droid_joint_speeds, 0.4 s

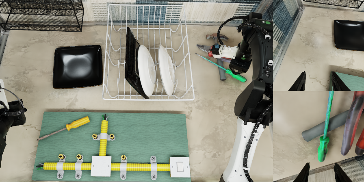R joints -13 145 143 -85 8 -75, 479 -441 76, 0 -15 -99, 88 -47 7, 43. L joints 13 53 39 -26 3 1, 296 364 175, 74 13 -66, 17 -99 1, 43. Camera 14 -6 881, 42 -3 -91, -3 -100 2

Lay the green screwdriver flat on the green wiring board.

[0.00, -0.01, -0.02, 0.01, -0.02, 0.00, 0.53, 0.00, 0.00, 0.00, 0.00, 0.00, 0.00, 0.52]
